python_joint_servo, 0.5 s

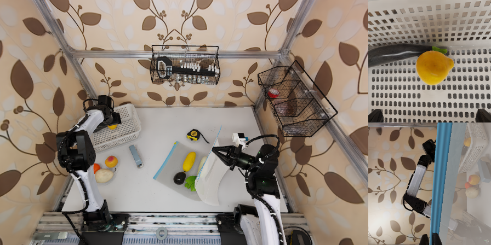R joints -9 38 33 -1 -73 84, 208 -176 314, 44 90 -3, -1 -3 -100, 3. L joints 5 120 99 -43 -15 -13, 505 395 117, 42 29 -86, 39 -91 -12, 84. Camera -114 -57 882, 63 1 -78, 0 -100 -1
right.servo_j([-0.153, 0.669, 0.581, -0.012, -1.267, 1.470])
right.gripper.move(0.003)
left.servo_j([0.095, 2.095, 1.733, -0.743, -0.255, -0.225])
left.gripper.move(0.084)

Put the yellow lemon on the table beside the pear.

right.gripper.move(0.001)
left.servo_j([0.101, 2.114, 1.742, -0.694, -0.257, -0.236])
left.gripper.move(0.085)
